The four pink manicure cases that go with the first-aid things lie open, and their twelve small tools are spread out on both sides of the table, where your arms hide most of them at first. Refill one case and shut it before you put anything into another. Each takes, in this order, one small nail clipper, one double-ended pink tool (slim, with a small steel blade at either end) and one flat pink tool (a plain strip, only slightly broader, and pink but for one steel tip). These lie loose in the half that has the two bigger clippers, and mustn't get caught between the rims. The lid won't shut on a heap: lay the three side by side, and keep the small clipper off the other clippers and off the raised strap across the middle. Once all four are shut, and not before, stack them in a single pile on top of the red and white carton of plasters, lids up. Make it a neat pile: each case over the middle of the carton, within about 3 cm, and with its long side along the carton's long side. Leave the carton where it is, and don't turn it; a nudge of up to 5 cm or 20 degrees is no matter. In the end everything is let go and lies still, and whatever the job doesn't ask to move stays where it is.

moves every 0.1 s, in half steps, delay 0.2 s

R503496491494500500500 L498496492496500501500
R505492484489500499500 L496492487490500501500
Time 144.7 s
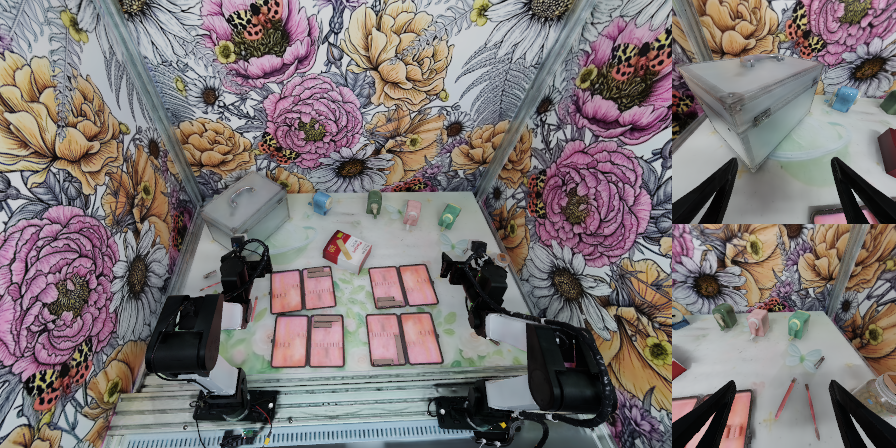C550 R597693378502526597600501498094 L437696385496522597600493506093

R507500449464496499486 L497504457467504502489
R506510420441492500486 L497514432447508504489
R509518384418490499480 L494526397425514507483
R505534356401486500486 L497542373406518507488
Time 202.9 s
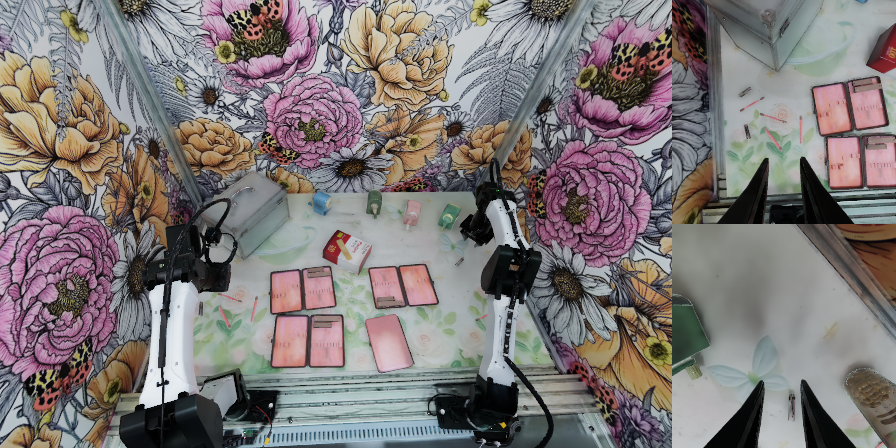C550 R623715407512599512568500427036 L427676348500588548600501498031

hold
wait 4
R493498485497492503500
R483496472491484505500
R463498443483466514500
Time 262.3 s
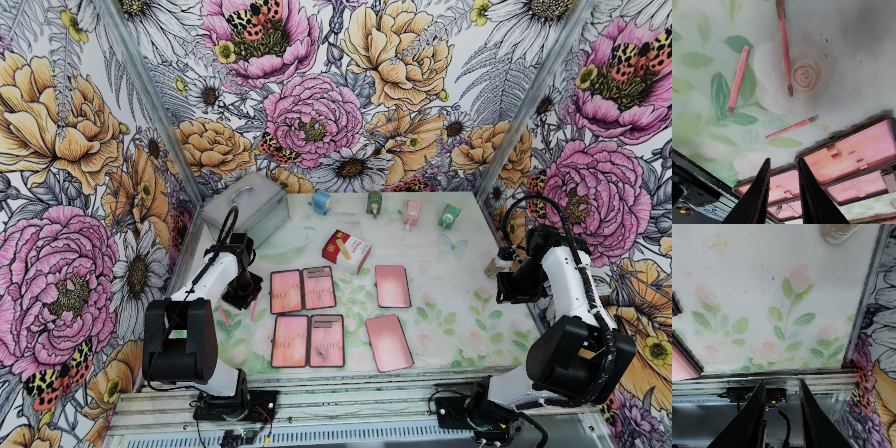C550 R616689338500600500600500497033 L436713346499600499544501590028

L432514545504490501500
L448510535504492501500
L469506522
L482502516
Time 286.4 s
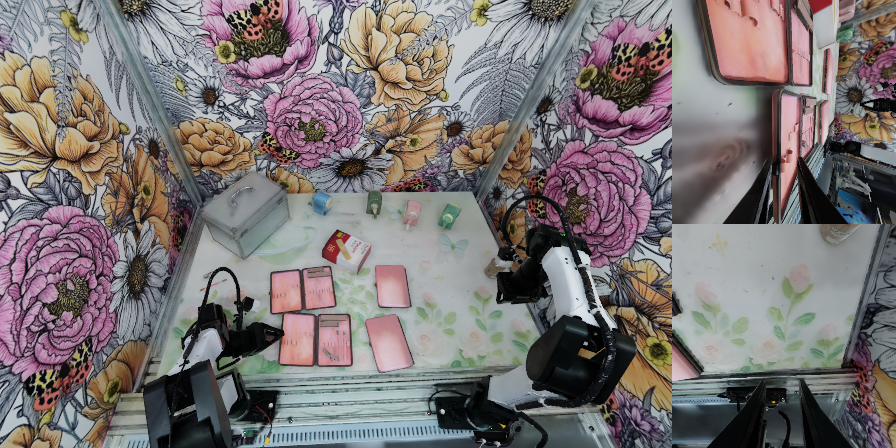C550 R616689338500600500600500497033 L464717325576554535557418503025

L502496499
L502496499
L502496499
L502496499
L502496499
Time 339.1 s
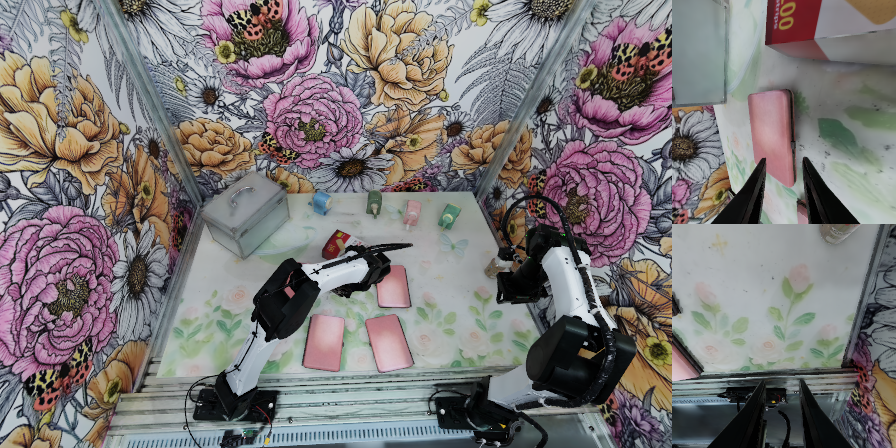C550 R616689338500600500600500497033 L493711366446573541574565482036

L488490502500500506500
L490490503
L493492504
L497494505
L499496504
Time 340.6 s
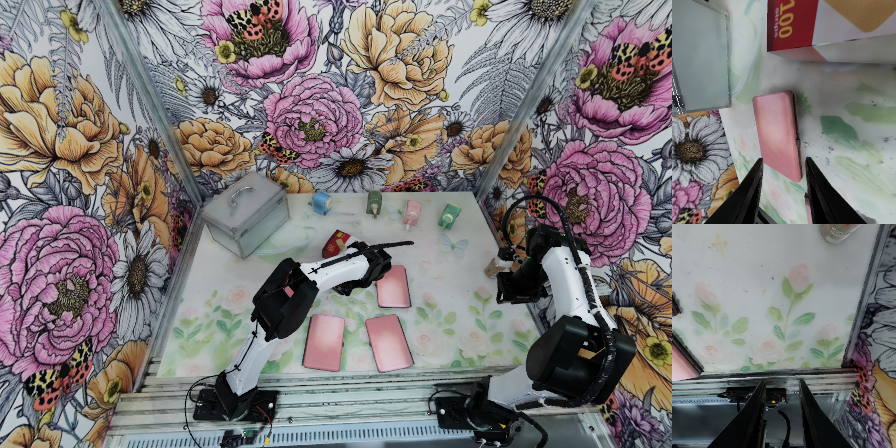C550 R616689338500600500600500497033 L494708367446573541571566476042

L681490474454618427518
L677484477466618425512
L658486475479608429518
L636492472488600435512
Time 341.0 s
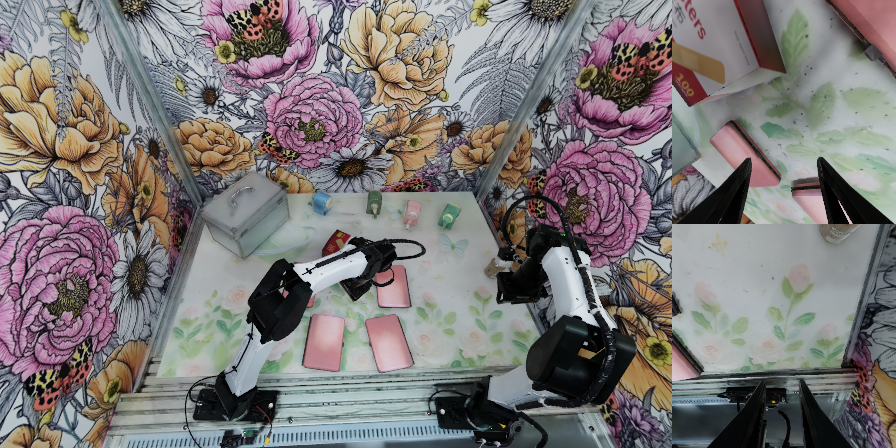C550 R616689338500600500600500497033 L513712363484594529558533426068

L600502470492580448514
L576500476497562457509
L553494483498540467508
L536490487498526475500
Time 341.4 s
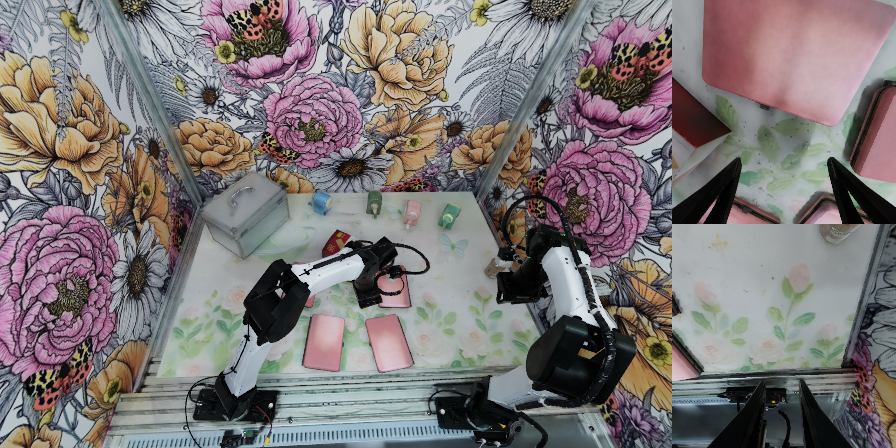C550 R616689338500600500600500497033 L527715359513597518530514406086

L529480493500516479500
L523480495500510481500
L523478495501508483500
L523478493501506483500
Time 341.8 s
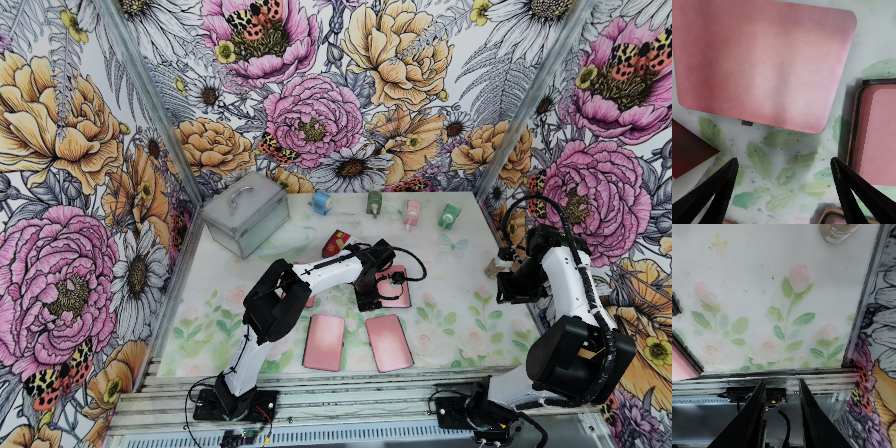C550 R616689338500600500600500497033 L530718357521597513517510402093

L523476495501506483500
L522476495501506483500
L520476496501504485500
L516480499503504489500
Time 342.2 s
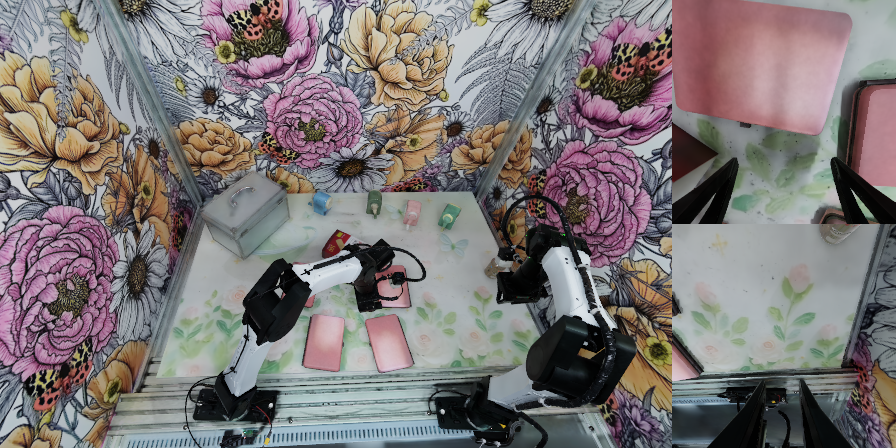C550 R616689338500600500600500497033 L530718357523596513516509402093

L510490499502502493500
hold
L499506498
L497504499
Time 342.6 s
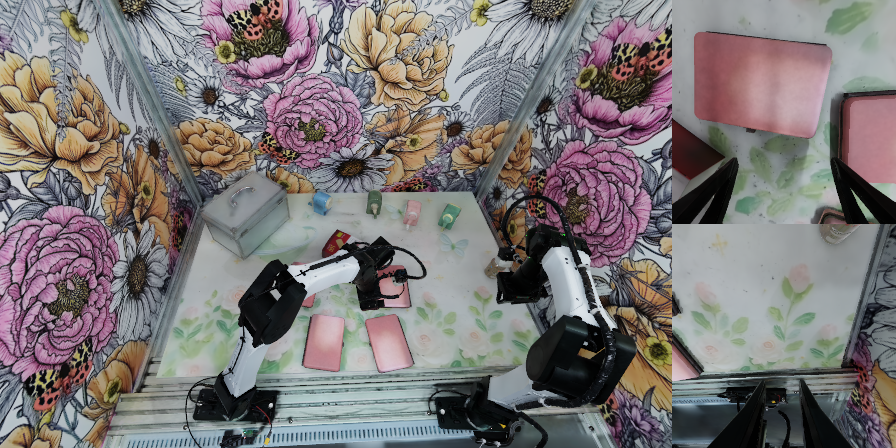C550 R616689338500600500600500497033 L533715357530595513515509402093

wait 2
L504516501
L509530503499498503500
L512540505
L512550505
L507556502497498505500
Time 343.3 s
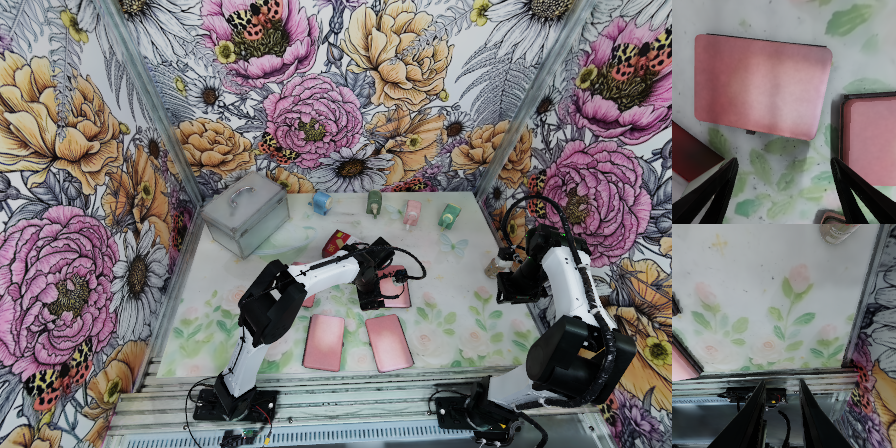C550 R616689338500600500600500497033 L533715357531594514515510402093

L503556501495498506500
L499546498497498505500
L499538498497498505500
L499534496497498505500
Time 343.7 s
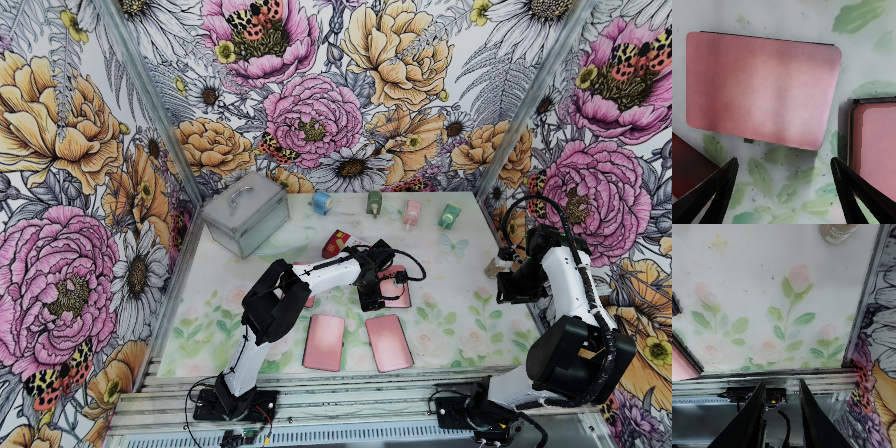C550 R616689338500600500600500497033 L534719358531594514515510402093

L499530498496498508500
L499530498496498508500
L497530499496498508500
L497524499497496505500
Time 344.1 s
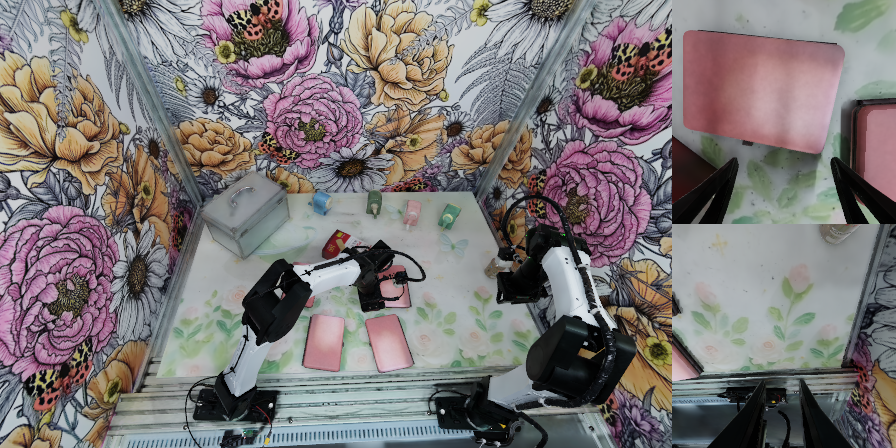C550 R616689338500600500600500497033 L534719358532594515515510402093

L500510500
hold
hold
hold
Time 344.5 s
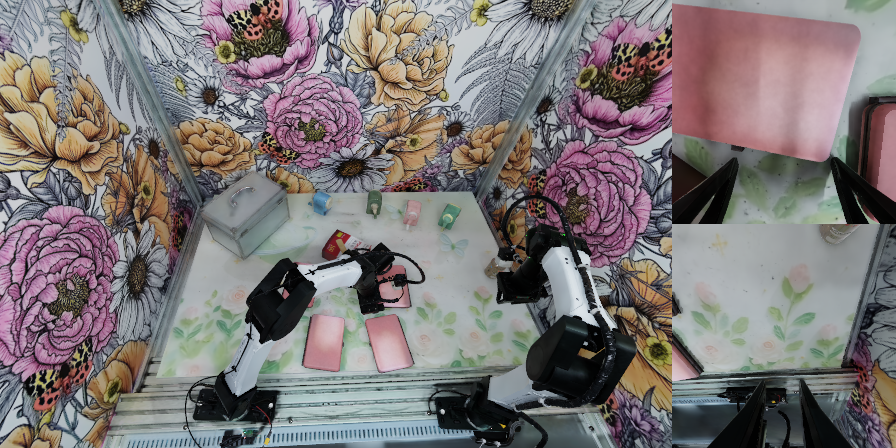C550 R616689338500600500600500497033 L534723358529595513516509402093

L506500513
L508500525
L512500530
L508502525
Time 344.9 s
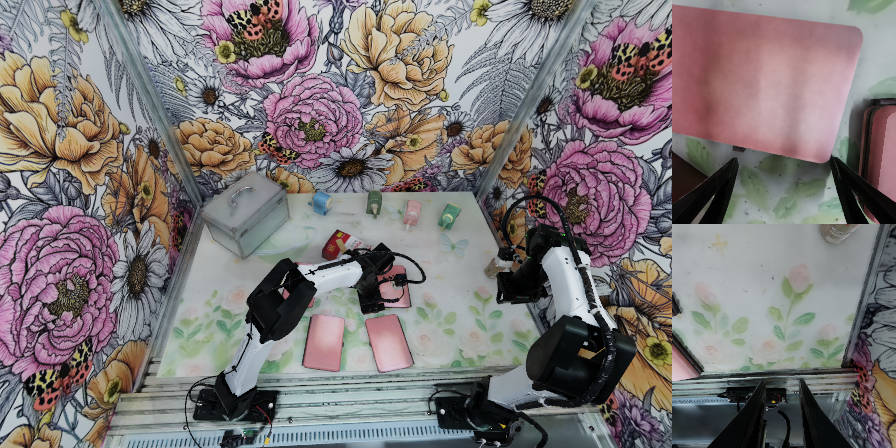C550 R616689338500600500600500497033 L534723358529595514517509402093

L509504514
L514502512
L519502508
L523502505
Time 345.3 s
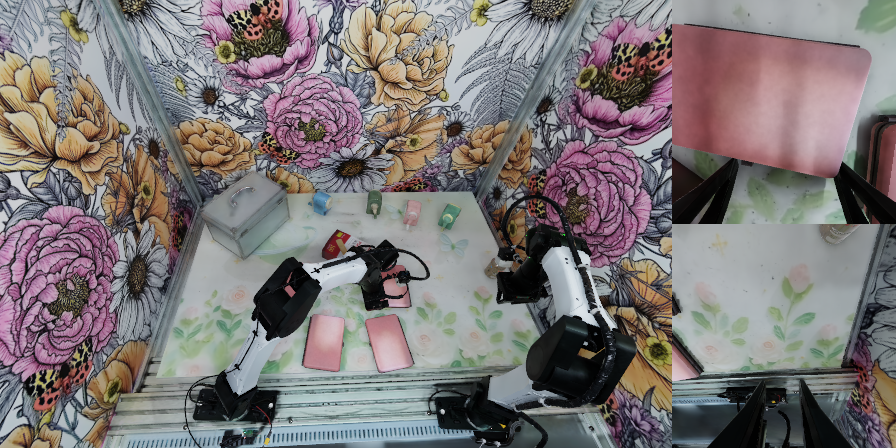C550 R616689338500600500600500497033 L537723361529595513516509402093

L516502505
L513502502
L509500495499502498491
L510500491499502498491
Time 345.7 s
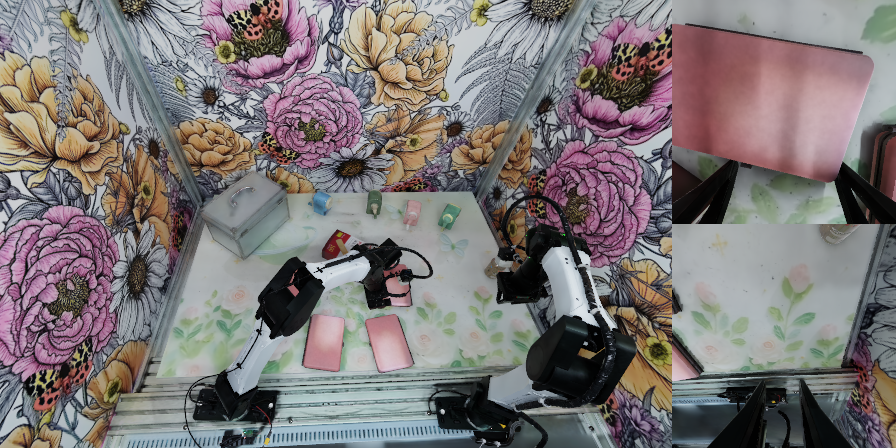C550 R616689338500600500600500497033 L539723362528595514517509402093

L508500493499502498481
L506500494501502497485
L506500494501502497486
L506500494501502497486
